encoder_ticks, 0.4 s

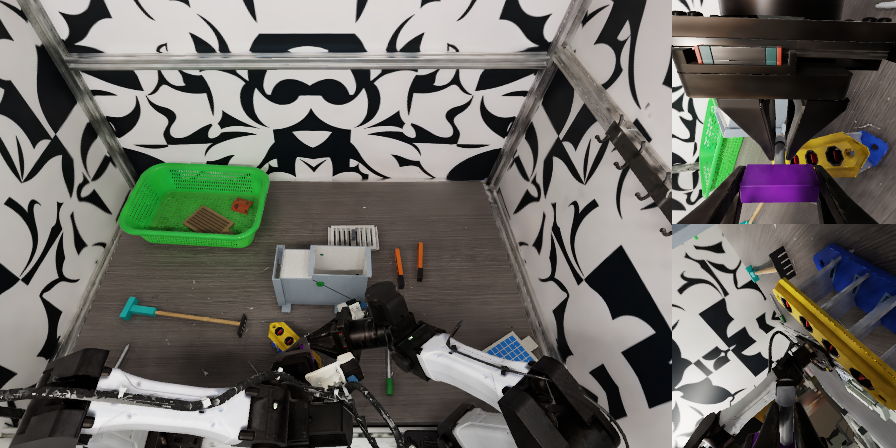R joints 36 73 27 14 -48 96, 176 -18 134, 1 93 -36, -52 -30 -80, 8. L joints -89 92 63 -44 -58 -4, 144 -9 152, 85 -12 -52, -53 -31 -79, 48. Camera -108 -57 884, 62 -1 -79, -1 -100 1
2462,2877,2351,2204,1505,3137,8,1031,3100,2766,1550,1390,1998,48

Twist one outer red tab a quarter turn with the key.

2462,2875,2353,2200,1505,3137,32,1031,3100,2764,1552,1388,1998,3
